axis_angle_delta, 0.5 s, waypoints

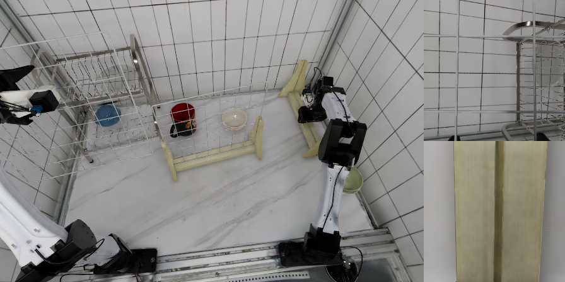R 545 -423 24, 29 5 -95, 8 -100 -2, 47. L 295 374 529, 93 -28 -24, -27 -6 -96, 52. Camera -100 0 864, 55 0 -83, -4 -100 -3

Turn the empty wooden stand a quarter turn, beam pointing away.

right position: 0.6 -0.5 -0.1; rotation: -0.57 -0.72 -0.39 2.4; gripper: 0.2
left position: 0.0 0.0 0.0; gripper: 1.2
